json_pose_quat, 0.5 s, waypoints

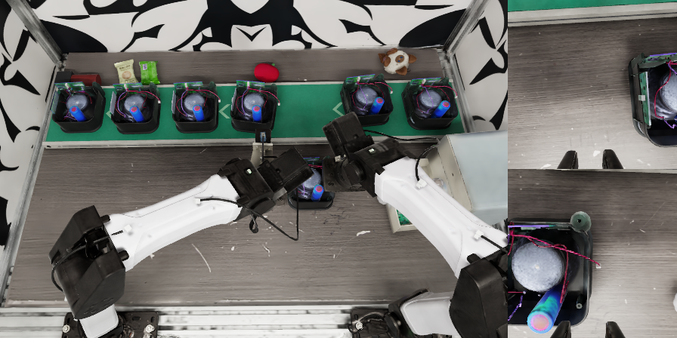R 302 -194 109, 30 0 -95, 2 -100 0, 21. L 287 -23 121, 48 -2 -88, -6 -100 -1, 16. Camera -17 -20 881, 41 2 -91, -1 -100 -2
{"right": {"position": [0.302, -0.194, 0.109], "rotation": [0.001, -0.988, -0.010, -0.152], "gripper": 0.021}, "left": {"position": [0.287, -0.023, 0.121], "rotation": [0.005, 0.969, -0.030, 0.246], "gripper": 0.016}}

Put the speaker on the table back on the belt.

{"right": {"position": [0.312, -0.194, 0.115], "rotation": [-0.004, -0.983, 0.002, -0.181], "gripper": 0.022}, "left": {"position": [0.288, -0.020, 0.127], "rotation": [0.005, 0.968, -0.032, 0.248], "gripper": 0.017}}
